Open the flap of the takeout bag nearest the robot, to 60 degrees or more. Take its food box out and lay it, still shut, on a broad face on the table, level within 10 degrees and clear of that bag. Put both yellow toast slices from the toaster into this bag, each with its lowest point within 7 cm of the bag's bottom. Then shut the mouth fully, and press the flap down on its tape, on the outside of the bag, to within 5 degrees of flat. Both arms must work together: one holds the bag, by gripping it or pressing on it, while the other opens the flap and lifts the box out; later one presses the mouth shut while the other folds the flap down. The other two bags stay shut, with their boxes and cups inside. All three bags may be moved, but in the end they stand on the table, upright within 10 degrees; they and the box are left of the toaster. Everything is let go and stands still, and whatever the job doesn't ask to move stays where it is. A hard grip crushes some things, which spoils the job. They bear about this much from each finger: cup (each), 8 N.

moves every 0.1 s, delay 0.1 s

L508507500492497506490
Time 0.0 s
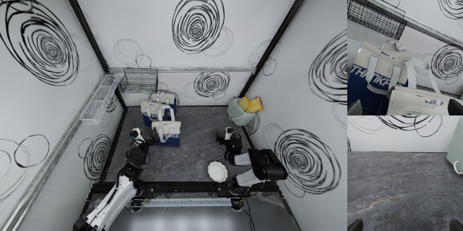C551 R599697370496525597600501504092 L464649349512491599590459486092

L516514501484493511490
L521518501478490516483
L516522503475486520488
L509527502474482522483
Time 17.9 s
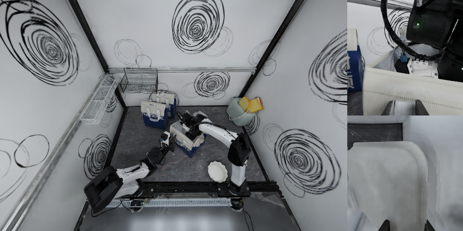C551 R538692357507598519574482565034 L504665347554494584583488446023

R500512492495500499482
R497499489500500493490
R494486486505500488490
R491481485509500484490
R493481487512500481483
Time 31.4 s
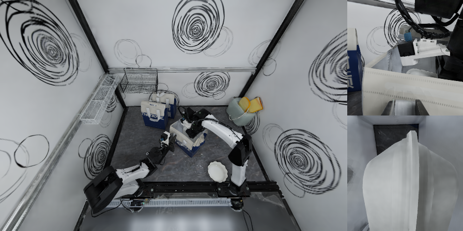C551 R535681353497600509574496567039 L504665347554494584583487445023

R497500497
R497500499
R498500500
hold
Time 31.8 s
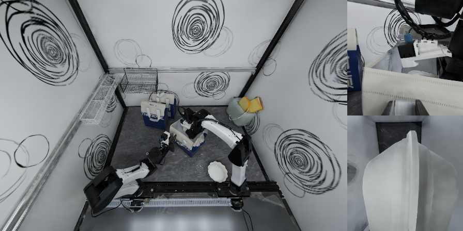C551 R535681351497600509574496567039 L504665347554494584583487445023

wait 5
R499479498507500503490
R500457496514500505490
R504434493521499511490
R509418491525499516490
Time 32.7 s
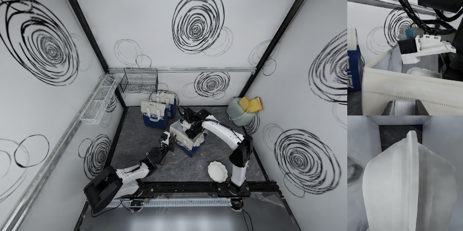C551 R534677350494599513574496568039 L504665347554494584583487445023

R515413490527499520490
R516418491526499520490
R515427490524499520490
R515431489523498520490
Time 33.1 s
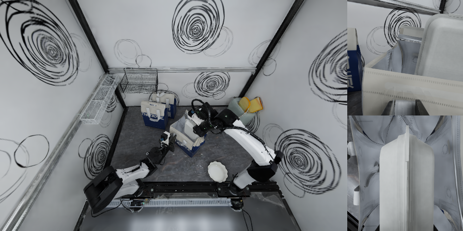C551 R538645344470587541574494567039 L504665347554494584583487445023

R516435486523498521490
R516434483523498523490
R517443485526498526490
R516450488528498528490
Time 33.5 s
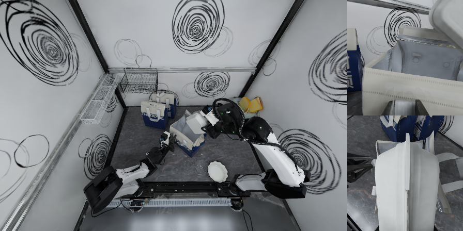C551 R544627336455570555574495567039 L504665347554494584583487445022

R521463500522506528490
R523465512516512530490
R529473528506521531490
R535484535498526532490
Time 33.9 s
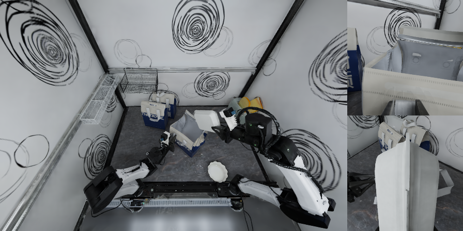C551 R555619333446547570580503560039 L504665347554494584583487445022

R539490537493528533490
R541493536491528534490
R543494534491528534490
R545495534491528534490
